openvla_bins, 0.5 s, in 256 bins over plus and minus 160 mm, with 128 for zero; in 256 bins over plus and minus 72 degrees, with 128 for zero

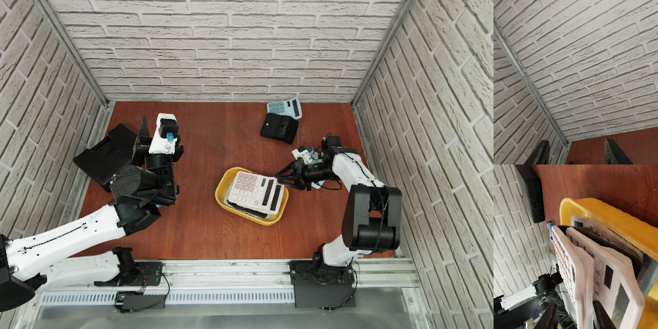R 111 46 861, -87 18 45, 46 60 65, 31. L -216 -99 619, -20 -91 35, 85 1 52, 45. Camera 911, 2 -50 -86

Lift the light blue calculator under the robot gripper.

190 84 163 151 132 87 87 128 128 128 128 128 128 121
